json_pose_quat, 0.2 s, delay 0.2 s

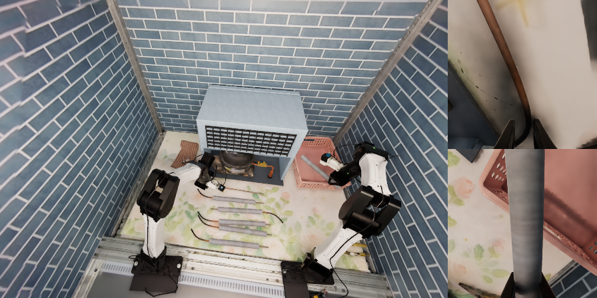R 351 -463 161, 13 14 -98, 59 -81 -4, 20. L 394 140 20, 26 -9 -96, -85 45 -27, 19. Camera -92 29 906, 64 3 -77, 4 -100 0
{"right": {"position": [0.351, -0.463, 0.161], "rotation": [0.046, -0.947, -0.305, -0.083], "gripper": 0.020}, "left": {"position": [0.394, 0.140, 0.020], "rotation": [0.088, -0.514, 0.847, -0.106], "gripper": 0.019}}

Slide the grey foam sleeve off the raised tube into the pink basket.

{"right": {"position": [0.397, -0.444, 0.162], "rotation": [0.064, -0.977, -0.187, -0.085], "gripper": 0.013}, "left": {"position": [0.395, 0.141, 0.027], "rotation": [0.096, -0.520, 0.842, -0.105]}}
